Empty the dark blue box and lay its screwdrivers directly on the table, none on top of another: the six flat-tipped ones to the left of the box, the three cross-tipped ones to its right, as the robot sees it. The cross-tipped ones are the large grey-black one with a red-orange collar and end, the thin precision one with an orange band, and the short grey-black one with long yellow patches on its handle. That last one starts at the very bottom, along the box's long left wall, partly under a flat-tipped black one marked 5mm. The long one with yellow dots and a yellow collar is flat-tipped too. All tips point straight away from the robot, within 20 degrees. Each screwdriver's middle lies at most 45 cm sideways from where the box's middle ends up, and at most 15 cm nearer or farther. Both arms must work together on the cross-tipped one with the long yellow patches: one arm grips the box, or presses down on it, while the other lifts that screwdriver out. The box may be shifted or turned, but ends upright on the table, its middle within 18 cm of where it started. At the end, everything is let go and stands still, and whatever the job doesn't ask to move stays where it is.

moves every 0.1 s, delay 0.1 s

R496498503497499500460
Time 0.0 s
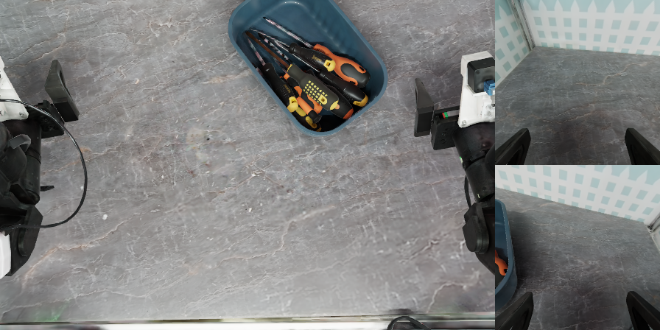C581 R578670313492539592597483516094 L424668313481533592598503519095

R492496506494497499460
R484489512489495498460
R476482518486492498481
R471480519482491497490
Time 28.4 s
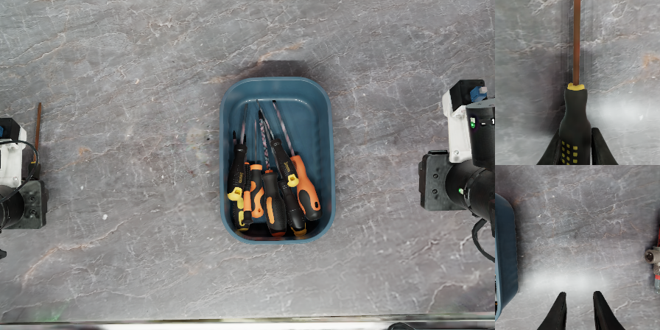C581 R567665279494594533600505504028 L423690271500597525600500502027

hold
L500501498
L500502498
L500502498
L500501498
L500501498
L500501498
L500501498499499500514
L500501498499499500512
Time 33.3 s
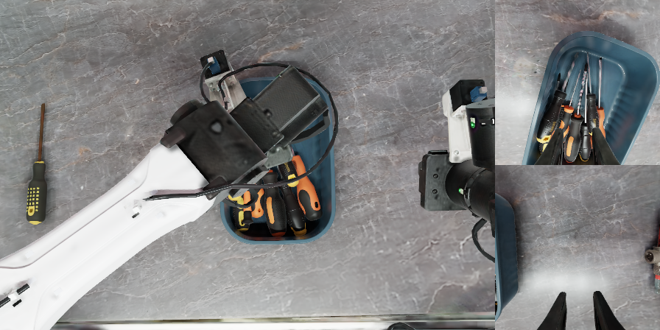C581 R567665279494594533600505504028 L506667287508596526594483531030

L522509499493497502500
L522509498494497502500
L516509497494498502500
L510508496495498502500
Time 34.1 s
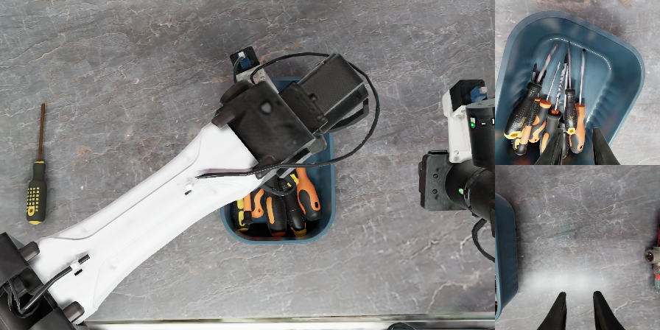C581 R567665279494594533600505504028 L515669288509598520591484537030

L502516497496501505500
L502515497496501505500
L502511497497501504500
L500509496498501504500
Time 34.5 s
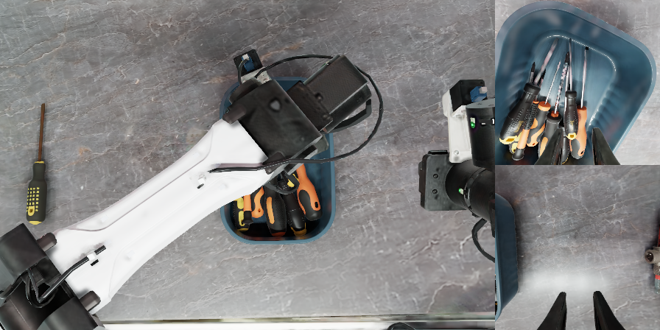C581 R567665279494594533600505504028 L516672288507598518592487538030

L500507496498501503500
L500506497498501503500
L499507497498500503500
L499507497498500503500
L499506497498500503500
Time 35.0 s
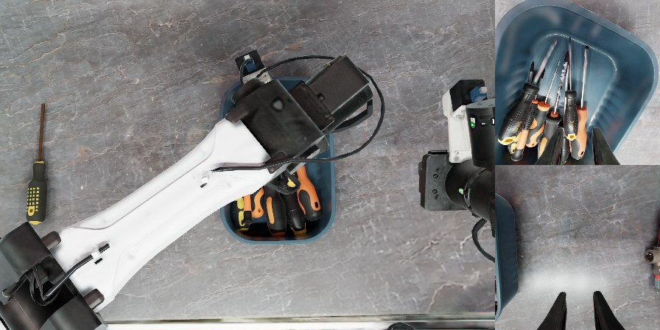C581 R567665279494594533600505504028 L516673288506598517592487538030

L499504498
L499502499
hold
hold
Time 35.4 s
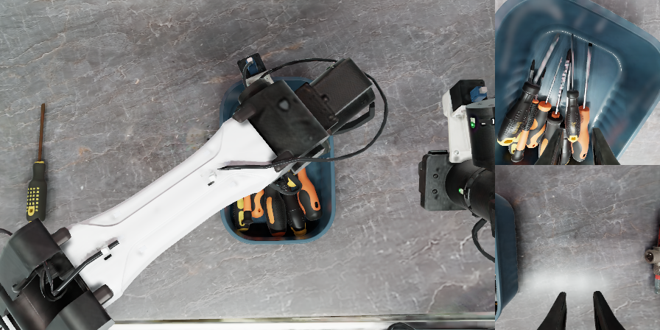C581 R567665279494594533600505504028 L516674287505599516592490538030

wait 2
L500507501500500501500
L500514501498500503500
L500523502497500504500
L499526502496501505500
L498521501497501504500
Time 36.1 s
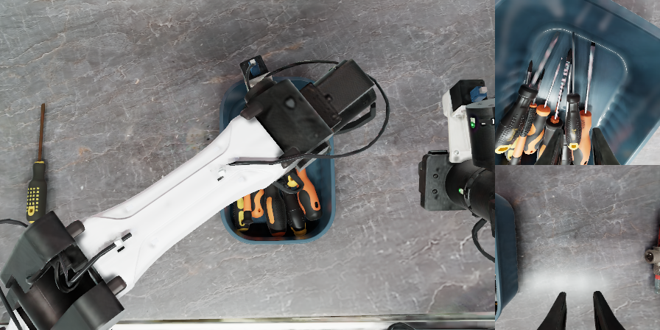C581 R567665279494594533600505504028 L516678287502599513592493538030

L498514502498501503500
L499510503
L499507503
L498508502499500502500
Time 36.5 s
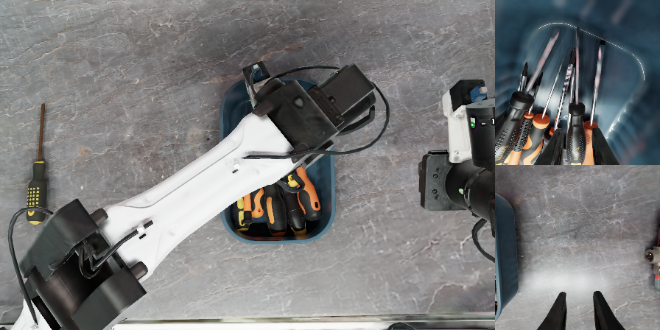C581 R567665279494594533600505504028 L516683287498599511593497538030

L498509503
L498510503499501502500
L497511502498501502500
L498510502
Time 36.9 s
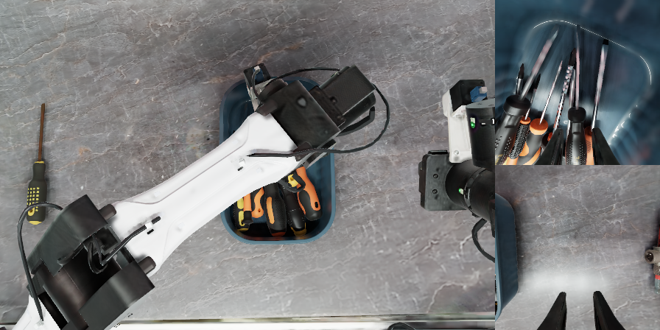C581 R567665279494594533600505504028 L516686287497599510593499538030

L498509503499501502500
L499506502
L499504502
L498502501
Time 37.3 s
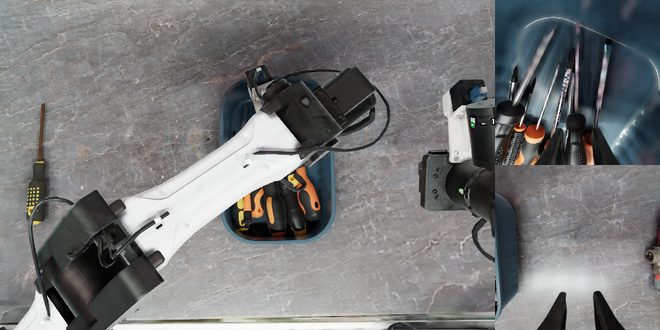C581 R567665279494594533600505504028 L517688287496600509593500538030

L497501501
L497501501
L497501501
L497501501
L497501501
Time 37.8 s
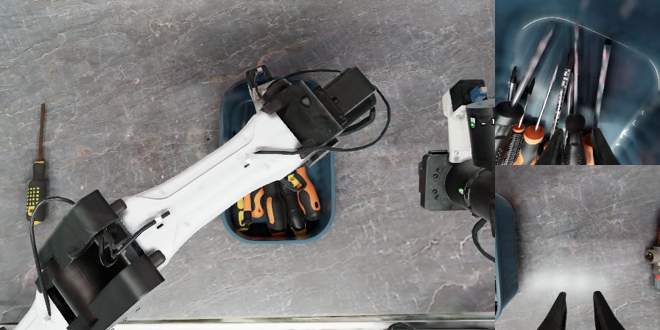C581 R567665279494594533600505504028 L517688287496600509593500537030

L498501500
L498501501
L498501501
L498501501
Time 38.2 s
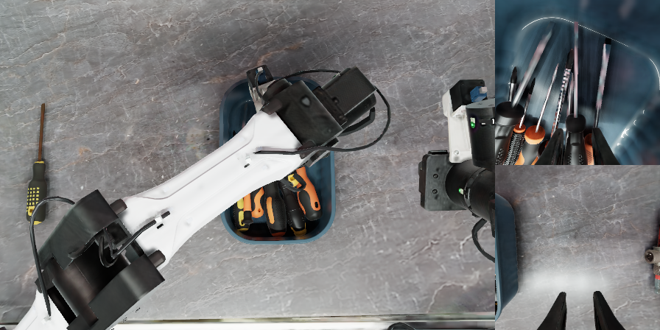C581 R567665279494594533600505504028 L516688288496600509593501537030

L498501501
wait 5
L500501500500500500471
L500501500500500500471
L500501500500500500483
L500501500500500500484
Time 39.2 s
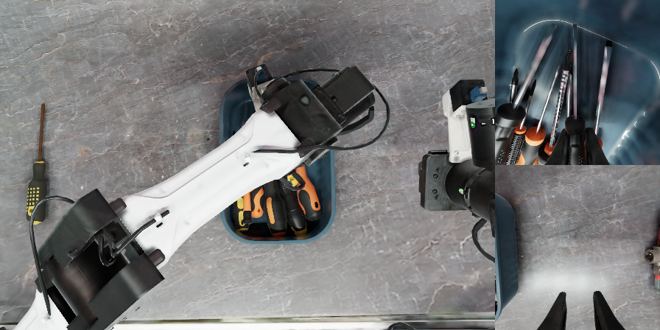C581 R567665279494594533600505504028 L516688288496600509593501537017

L500501500500500500484
L500501499
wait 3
L500491497501500499490
L500482495502500497490
L501466494504500494490
L502450492506500492490
L502433493509500489490
L503421496513500486490
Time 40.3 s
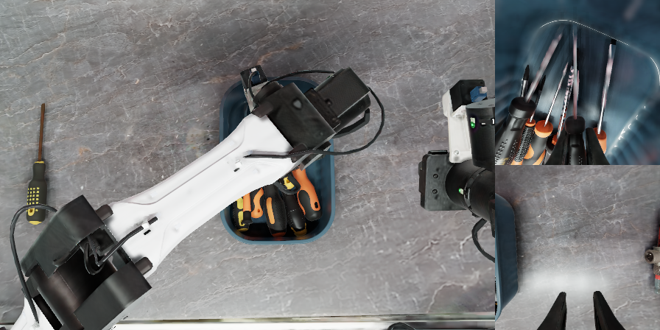C581 R567665279494594533600505504028 L515684287498599511593498537017

L490431495514501488490
L477448494514503492490
L468465495513504495490
L466476498513505498490
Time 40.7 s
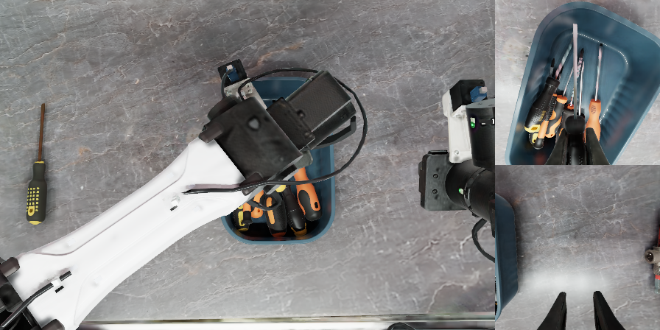C581 R567665279494594533600505504028 L509668283505598520593488535017

L467480504514506497490
L465480506515506498490
L477480508513505497490
L478479508514505497490
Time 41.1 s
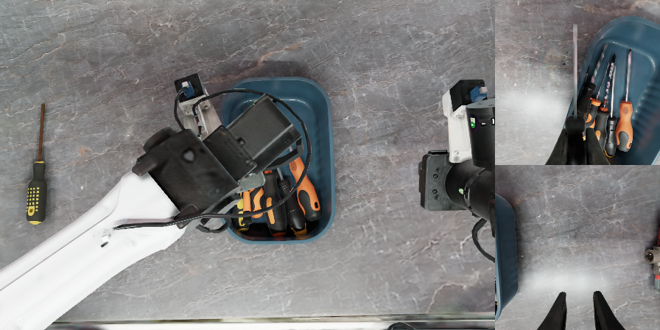C581 R567665279494594533600505504028 L493668280502596528595490529017

L476481508514506497490
L466484504514506498490
L476481506513505498490
L477480508514506498490
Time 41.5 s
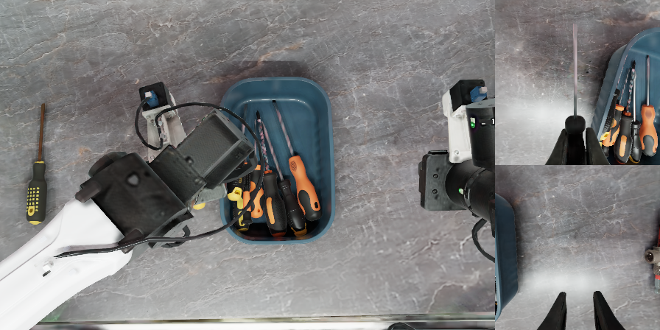C581 R567665279494594533600505504028 L483668278501594533596490525017

L476482508514507498490
L465485505514506499490
L475483506513505499490
L478481508514506499490
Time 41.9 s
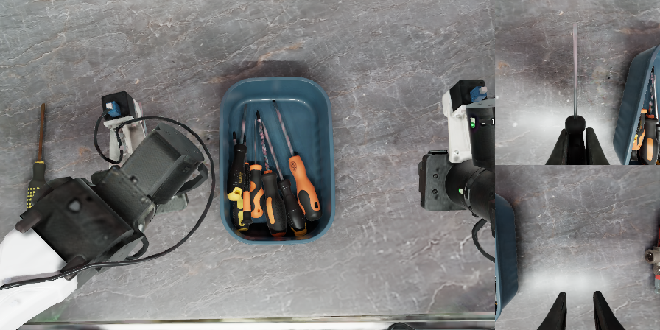C581 R567665279494594533600505504028 L470668277501591541598491520017

L476483508514507499490
L465486505514507500490
L475484506513506499490
L478483507513507499490
